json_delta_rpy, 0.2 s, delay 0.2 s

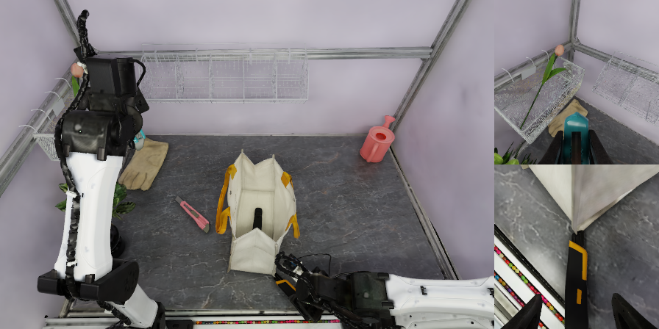R 88 -86 82, 35 36 -87, 71 -71 -1, 68. L 392 347 491, 82 46 -34, 52 -85 11, 24. Camera -115 59 866, 63 -1 -77, -1 -100 0

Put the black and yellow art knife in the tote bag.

{"right": {"position": {"x": -0.4, "y": 0.4, "z": -0.1}, "grip": 0.74}, "left": {"rotation": {"roll": 0.0, "pitch": 0.0, "yaw": -0.1}, "grip": 0.00}}
